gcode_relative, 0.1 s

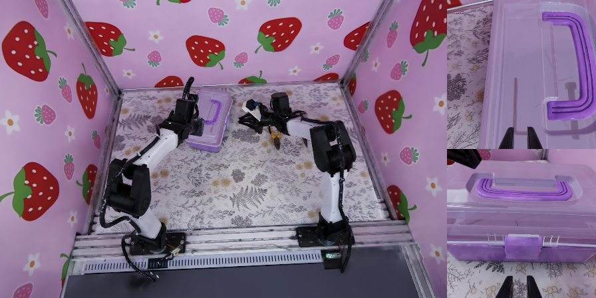R 461 -33 106, 27 89 -36, 96 -27 5, 13. L 433 156 142, 66 -17 -73, -26 -96 -1, 11. Camera -166 48 971, 50 0 -87, -4 -100 -3

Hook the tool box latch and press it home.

T1 G91 G1 X0.4 Y0.7 Z0.7 A0.3 B0.0 C-0.1 S12.4
T2 G91 G1 X-0.2 Y0.2 Z-0.5 A0.0 B0.0 C0.0 S11.4
